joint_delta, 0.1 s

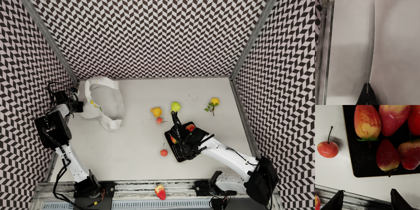R joints 47 72 53 -63 5 26, 164 -151 118, 16 2 -99, 34 -94 3, 66. L joints 25 124 83 -14 16 21, 497 481 36, 61 -3 -79, -3 -100 1, 1. Camera -111 -29 978, 54 1 -84, -1 -100 -2

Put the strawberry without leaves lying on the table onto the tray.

R693536513468492697501 L504516511504496507499
